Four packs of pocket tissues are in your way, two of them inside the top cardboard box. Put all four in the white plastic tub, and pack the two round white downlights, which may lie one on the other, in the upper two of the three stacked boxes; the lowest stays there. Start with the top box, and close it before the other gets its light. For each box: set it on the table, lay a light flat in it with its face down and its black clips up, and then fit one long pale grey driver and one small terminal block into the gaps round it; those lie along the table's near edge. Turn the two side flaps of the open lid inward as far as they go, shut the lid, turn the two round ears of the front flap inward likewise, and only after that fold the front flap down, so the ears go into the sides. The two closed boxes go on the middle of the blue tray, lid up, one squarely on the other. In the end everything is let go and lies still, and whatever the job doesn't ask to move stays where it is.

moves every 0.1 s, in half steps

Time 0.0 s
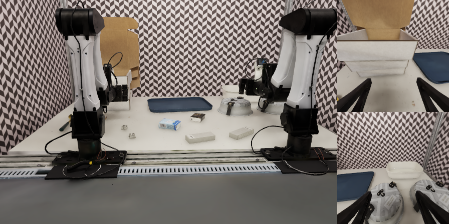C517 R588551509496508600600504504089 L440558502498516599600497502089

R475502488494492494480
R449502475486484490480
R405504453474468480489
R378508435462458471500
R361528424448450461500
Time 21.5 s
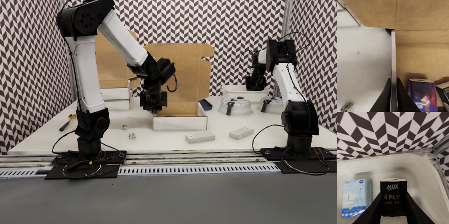C517 R614575575508578562599499488038 L484575482498577563600500503008

L496498501
L496498501
R499502498500500500490 L496498501
hold
R501502497500502500504
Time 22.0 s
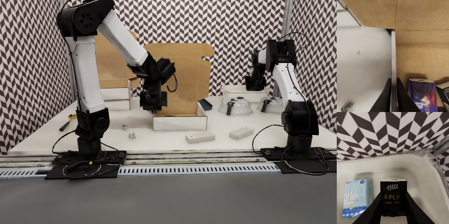C517 R613575576508577563599499488038 L484575482497577563600500504008

R501502497
R501504496
R501504496
R501504496
hold
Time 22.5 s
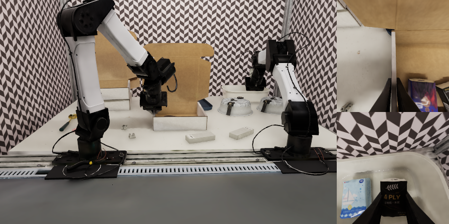C517 R613576575508578562599499489038 L484575482497577564600500504008

R502494499
R500492500
R500492500
R500492500
R500492500501500502528 L498498501502500499526
R501492502501500502528 L498498501502500499526
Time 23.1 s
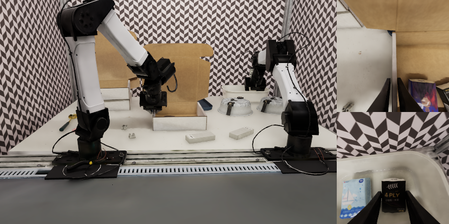C517 R613576575508578562599500488056 L483574482495576565600502505022

R501492502500500500518 L502500499499502498521
R503492501 L511504496496504495500
R503492501 L513504495495506493500
R500494500 L515504495495506493500
L513504495495506493500
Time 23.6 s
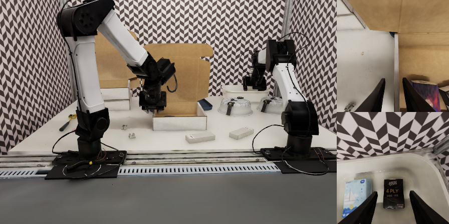C517 R613575575508578562599500488065 L482574483495576565600502506033

R501476491 L511478483496506495500
R498452484 L506452475497504497500
R488410460501498502505 L478426455481510500522
R477370440505498502505 L457412439465516504522
R447370408508498506500 L421438430440526510512
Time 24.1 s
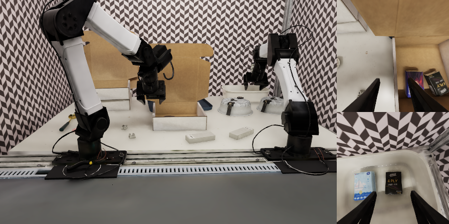C517 R612569570507580560599500488069 L482564478501578562600498501054

R421392390512498509500 L390478422417536518500
R400442378511496513500 L379520413404546523500
R394474385512496515500 L390536403397554521500
R400486391513498514500 L422550411412552514500
R403482392514498516500 L445558422426546507500
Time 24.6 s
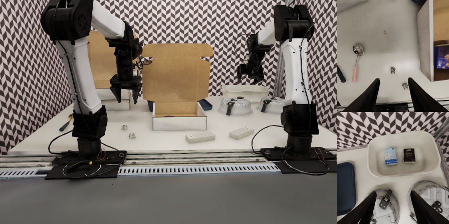C517 R594556544500579561599506491069 L459561471498598521599505485055

R403472392519500517500 L473552440451534500500
R403466392519500517500 L488542460470522498500
R407470391519502517500 L499526473482514498500
R410476389516504516500 L502518480487506498500
R414482386512506517500 L502510487489502500500
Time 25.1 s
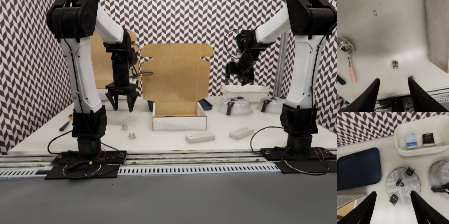C517 R570551515488574566598518498069 L456567465500600505595502470055

R415486384512506515500 L500510487489500500500
R415488386509508514500 L500510487489500500500
R415494386505510513500 L500510487489500500500
R412504393494510508500 L500506487491500499500
R411518398482512504500 L499502490494500500500
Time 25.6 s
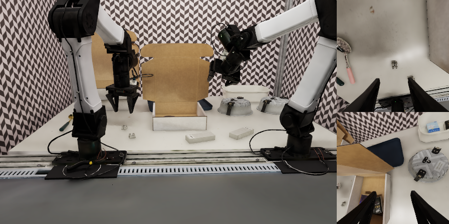C517 R545546491476570567596528505069 L456568465500600502595501470055

R405532410467512497500 L499500492
R395530424459512491500 L498500494
R386534440446510485500
R385544443437506478500
R392554445430502476500
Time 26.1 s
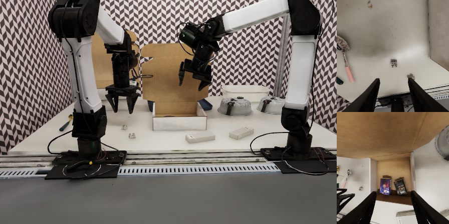C517 R519548479476584549596527501069 L456569463500600500595500469055

R398560438427498473500
R431576442438496475500
R460586446450496477500
R499582456466498480500
R511566471478500485500
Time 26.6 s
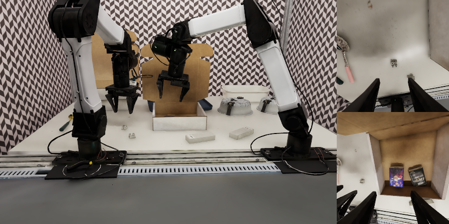C517 R500558473484597519598517496069 L456569463500600500595500470055

R509540484488500491500
R511530488491500493500
R511530490493500492500
R514530491494500489500
R514530493494500489500
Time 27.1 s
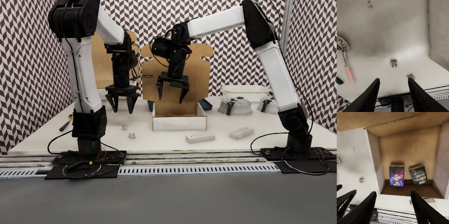C517 R500560472484597516598517495069 L456569463500600500595500470055

R514530493494500489500
R514528493495500491500
R513522493495500493500
R509512495
R504504499
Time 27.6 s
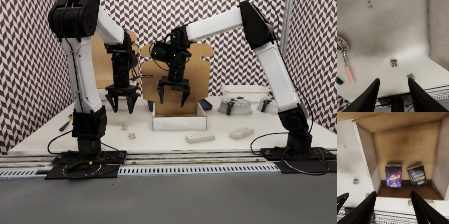C517 R501563471487598514599514495069 L456569463500600500595500470055

hold
hold
hold
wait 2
R492518503500500489500 L503526503500484500500
R484538503498500477500 L508552506499468498500
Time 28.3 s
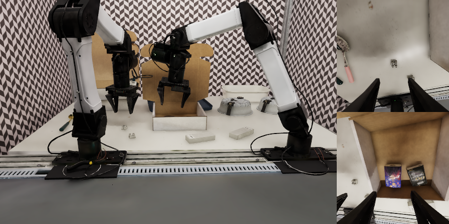C517 R501565471489599513599511495069 L456570464500600500596500472055

R481562507500500475500 L508574506499470498500
R486574507502498476500 L507580502500478500500
R499564504505500483500 L508564506504488499500
R500550513508500493500 L508548510508494497500
R496534514508500499500 L506528511508496497500
